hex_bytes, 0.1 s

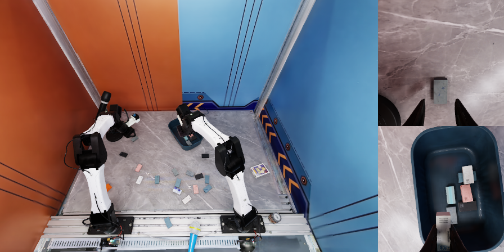R -30 750 582, -19 90 39, 90 1 43, 15. L -371 813 622, 24 93 27, 77 -2 -63, 38. Camera 874, 0 76 64, 100 1 0

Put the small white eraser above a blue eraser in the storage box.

85E8368B381A8287CCFFF7FF7F37F380D8067FA984
